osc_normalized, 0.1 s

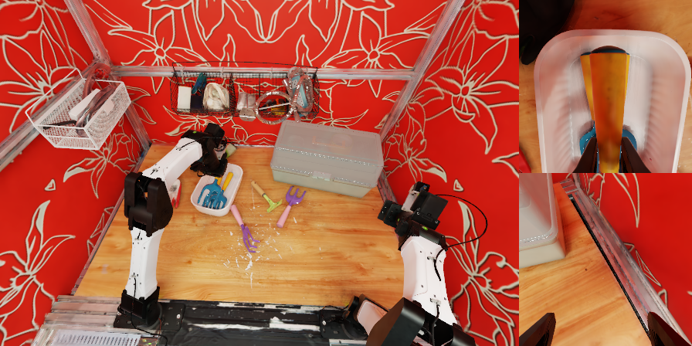R 288 -466 161, 67 -34 -66, -46 -89 0, 80. L 476 161 104, 25 -5 -97, -20 -98 -1, 20. Camera -98 -34 794, 65 3 -76, 4 -100 -1

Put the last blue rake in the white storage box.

[0.000, 0.000, 0.000, 0.000, 0.000, 0.000, -0.74, 0.001, 0.000, -0.026, -0.001, -0.003, 0.000, 1.00]
